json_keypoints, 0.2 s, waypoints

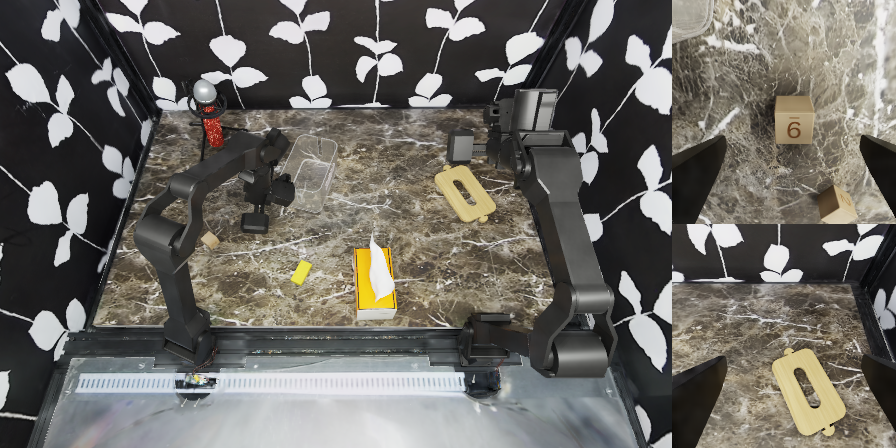R 360 -308 288, 78 -2 -63, 0 -100 2, 86. L 328 197 61, 0 17 -98, -100 -1 0, 86. Camera -152 -13 859, 49 1 -87, 0 -100 -1
{"right": {"points": [266.2, -305.3, 363.5, 359.9, -254.5, 287.0, 359.4, -360.5, 289.5]}, "left": {"points": [328.1, 176.2, 179.7, 274.9, 196.3, 61.5, 380.9, 197.6, 61.5]}}

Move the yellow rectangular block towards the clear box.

{"right": {"points": [266.2, -305.5, 363.7, 360.0, -254.9, 287.3, 359.4, -360.8, 289.8]}, "left": {"points": [324.6, 267.7, 218.9, 302.3, 251.9, 90.6, 393.0, 302.2, 112.4]}}
